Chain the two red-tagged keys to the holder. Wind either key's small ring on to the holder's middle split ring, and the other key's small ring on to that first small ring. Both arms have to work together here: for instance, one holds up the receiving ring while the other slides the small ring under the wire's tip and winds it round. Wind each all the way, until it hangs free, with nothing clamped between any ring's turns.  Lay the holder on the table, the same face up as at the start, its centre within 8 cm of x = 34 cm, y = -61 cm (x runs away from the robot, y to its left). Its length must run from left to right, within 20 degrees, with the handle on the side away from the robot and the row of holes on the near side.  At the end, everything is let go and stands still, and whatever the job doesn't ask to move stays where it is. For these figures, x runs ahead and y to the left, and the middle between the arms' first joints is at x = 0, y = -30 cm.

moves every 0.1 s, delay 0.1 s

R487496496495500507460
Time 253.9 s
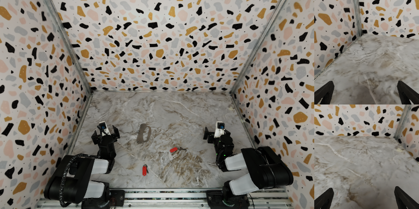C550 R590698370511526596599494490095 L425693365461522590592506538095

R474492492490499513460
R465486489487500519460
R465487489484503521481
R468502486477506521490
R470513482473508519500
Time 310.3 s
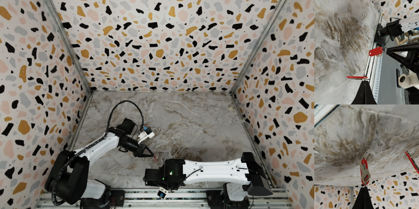C550 R521686308513585551413484548002 L497688322583549476525427436001

L479514507516505525500
L481513507516506525499
L483513507515508524499
L485512507514510524499
L487512508514511524499
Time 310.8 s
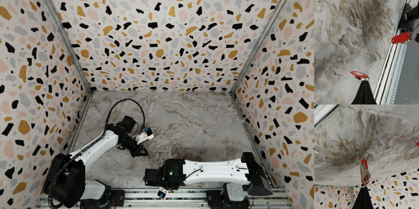C550 R521686308513585551413484548002 L489693326564575485539450423001

L488513507513511525499
L489515507511512526499
L489515507510513526499
L490514507510514526499
L491513507510515526499
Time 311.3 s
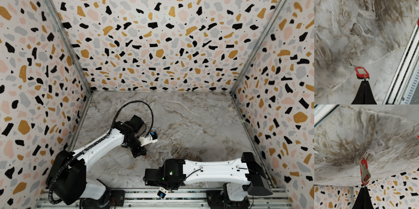C550 R521686308512585551413484548002 L486697327539592491538475411001

L493512506509515526499
L494512506508515525499
L494511505507515524500
L495509505506515523499
L502508506504510517500
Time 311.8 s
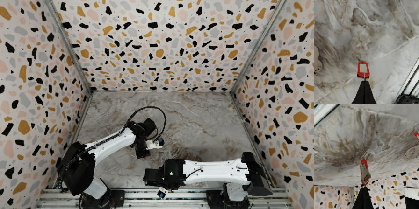C550 R521686308512585551413484548002 L486701328511599497525494403001

L510508506502506511499
L516511506500503507499
L520513506500502505499
L522515506500500503499
L522516507
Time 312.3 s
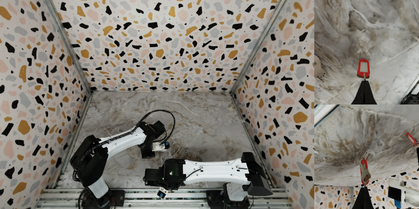C550 R521686308512585551413484548002 L491705330500600499517499401001

L516515505
L512519503499499504500
L506521499497499505500
L507518499498500505500
L507511501
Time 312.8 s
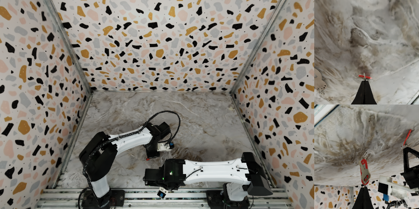C550 R521686308512585551413484548002 L496709332500600499518499402001

L507510501
L507510502
L508511502
L507510502
L505509501
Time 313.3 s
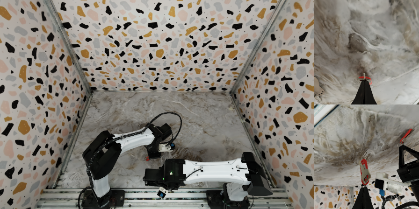C550 R521686308512585551413484548002 L498712332500600499517499402001

L504508501
L503508501
L502509500
L501509500
L501509499
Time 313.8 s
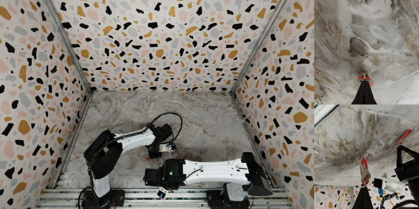C550 R521686308512585551413484548002 L499713332501600500517500402001

L500508498499500503500
L500508498499500503500
L499508498499500503500
L499508498499500503500
L499507498499500503500
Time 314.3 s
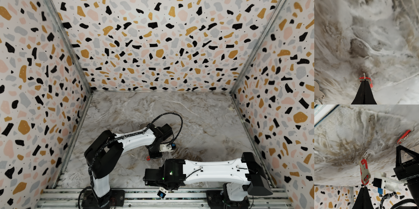C550 R521686308512585551413484548002 L499714332500600500518500402001

L499504498
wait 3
L500500500
L500501500
L500502500
L500503500
L500503500
L500504500
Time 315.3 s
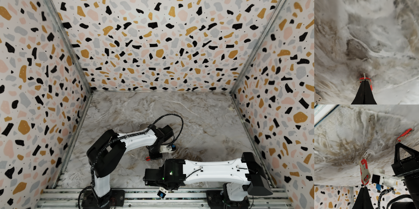C550 R521686308512585551413484548002 L499715332498600499518499402001

L500504500
L500505500
L500505500
L499506499
L499505499
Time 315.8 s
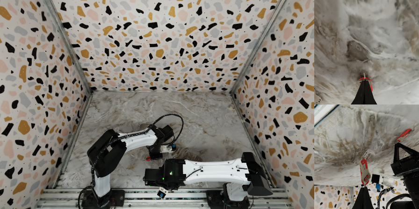C550 R521686308512585551413484548002 L499716332499600499518500402001

L499505499
L499505499
L499505499
L500500500
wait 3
L500501500
L500502500
L500503500500500500514
L500504500500500500506
L500504500
hold
L501498501
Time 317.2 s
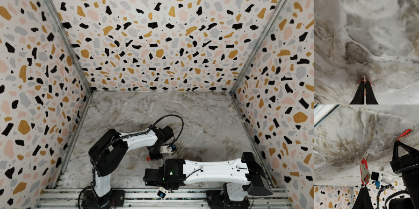C550 R521686308512585551413484548002 L499718332498600499518499402004

L500498500
L500498500
L500498500
L500497500
L500497500
L500497500
L500497500
L500497500
L500497500
L500498500
L500498500
L500498500
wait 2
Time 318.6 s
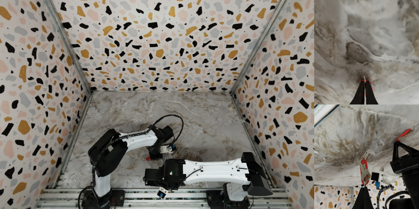C550 R521686308512585551413484548002 L499717332498600499518500402004

hold
hold
L500499500
hold
L500499500500500500496
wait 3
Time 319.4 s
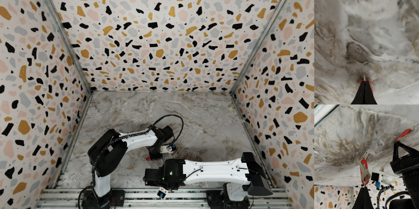C550 R521686308512585551413484548002 L499717332498600499518500402002

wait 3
L500494500
L499489500
L495476500500499496499
L492465500500497492499
L494464499500496484499
L495471499499494479499
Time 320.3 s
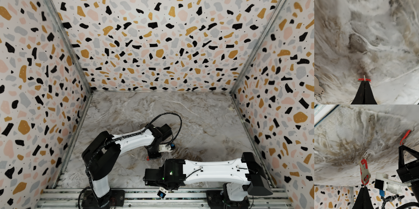C550 R521686308512585551413484548002 L498709332503600501519501402002

L496483496497495476499
L502489496497496474499
L508488499499498471499
L513484501501499469499
L516481503503500468499
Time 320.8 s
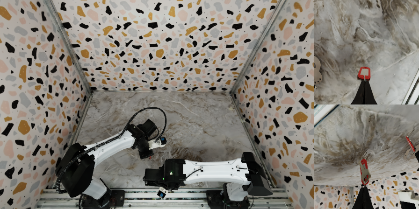C550 R521686308512585551413484548002 L492701330532595501530491405002

L517479504504501467499
L517479504505503467499
L518478505506504466499
L519478505508505466499
L520476505510506466499
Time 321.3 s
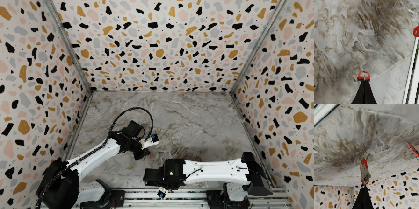C550 R521686308512585551413484548002 L492697329558581505530484406002

L521475504512508466499
L522473505513509466499
L523473505514510466499
L523472505515511466499
L524472504518512467499
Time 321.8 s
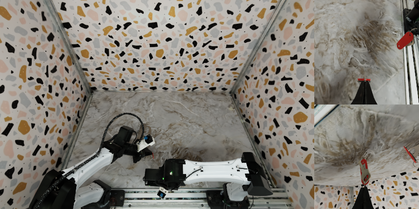C550 R521686308512585551413484548002 L496694328582557507521482404002

L524471503520512468499
L522473503519512472499
L520475503517511476499
L517475498507510481499
L514477491496510485499
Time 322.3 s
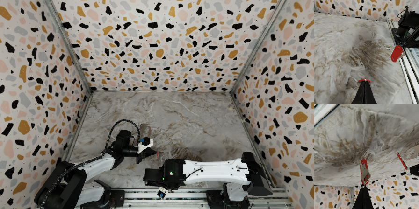C550 R521686308512585551413484548002 L502692328595532506510489401002

L512480485487511489499
L511486481481512491499
L511490482477512493499
L511490483476512494499
L512488485477512495499
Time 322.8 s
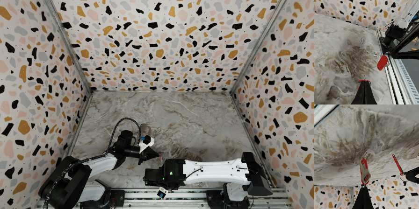C550 R521686308512585551413484548002 L505690322597524490500463407002

L512486487478512495499
L513486487478512496499
L512489487477512498499
L513490488477512498499
L513490489477512499499
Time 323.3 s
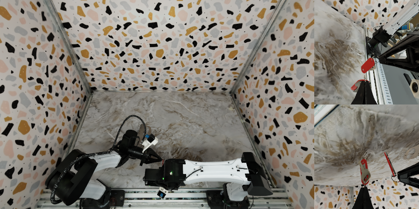C550 R521686308512585551413484548002 L509689316595519474492435424002

L512492489477512500499
L511491490479511500499
L509491493484510499499
L509492494486509499499
L509492495487509499499
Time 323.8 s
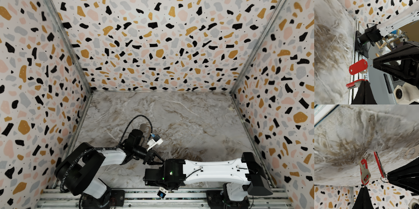C550 R521686308512585551413484548002 L512689313592515463492417445002

L510493495487510499499
L508493497491509498499
L506493498494507497499
L504493497495507497499
L504494498497506496499
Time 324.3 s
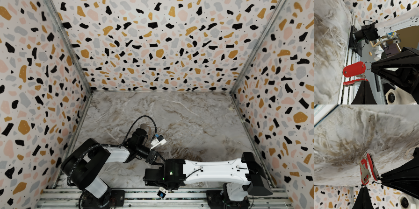C550 R521686308512585551413484548002 L515689311589512456493409459002

L503494499499505495499
L502494500501505495499
L502494499503505495499
L501496499503505495499
L501497499502504496499
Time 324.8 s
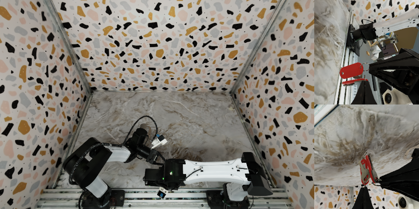C550 R521686308512585551413484548002 L515688311588510453490408462002

L500499499502502497499
L500498500502501498499
hold
hold
hold
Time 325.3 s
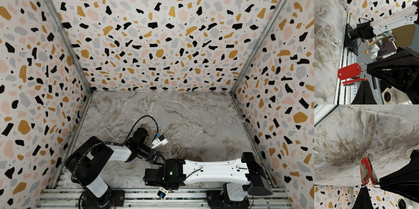C550 R521686308512585551413484548001 L515688311587508451487408462002

hold
R513501505494502498500
R526501510488503496500
R536503516484504495500
R541506516483502494500
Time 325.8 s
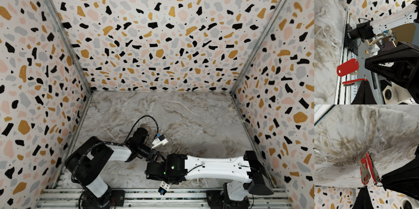C550 R524686312514588546416486552001 L515687311587508451487409461002

R541512514483499494500
R539515514483497495500
R535516515483496497500
R530516516484496500500
R527518516485495502500
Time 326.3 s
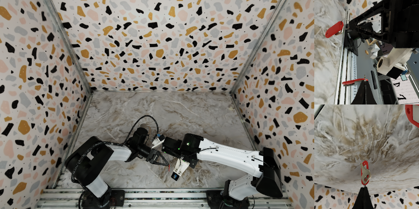C550 R541688321519594527420499560001 L515687311587508451487409461002

R527520516485495504500
R525522516485495506500
R523524517485494508500
R515529511485494513500
R508532505485493517500
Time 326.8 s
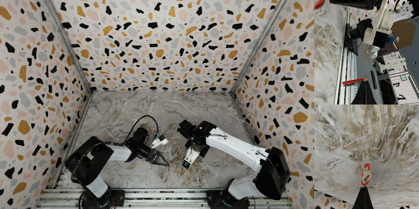C550 R554694330515598511422505562001 L515688311587508451487408462002

R495528492489493514500
R484521484493493510500
R478517479496494506500
R478516476498496504500
R483518476498499503500
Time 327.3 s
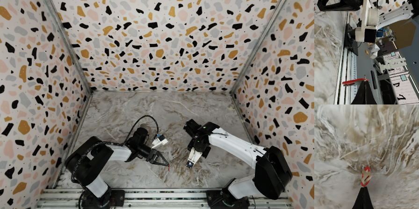C550 R553703327503600501418502557001 L515688311587509451487409462002

R486519479498501502500
R490515485498502502500
R491515488498502502500
R493516488498502501500
R493516487
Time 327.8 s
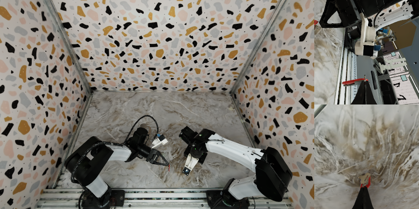C550 R550707323501600502417500556001 L515687311587509452488409461002

R495513489
R496513490
R497514490
R497515489497501500500
R497513490497501499500
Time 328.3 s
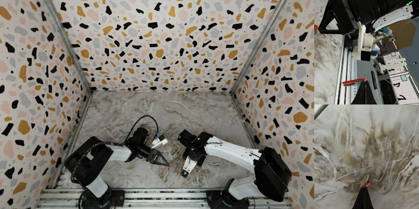C550 R548710321501600503418499557001 L515687311587509452488409461002

R498513492497501499500
R499513493497501499500
R501513493496500499500
R501512492496500499500
R501511492496500499500
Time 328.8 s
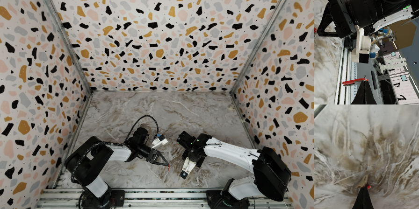C550 R547711321500600503418498557001 L515687311587509452488409461002

R501510492496500498500
R502510492496500498500
R502510492496500498500
R502509492496500499500
R502506494497500499500
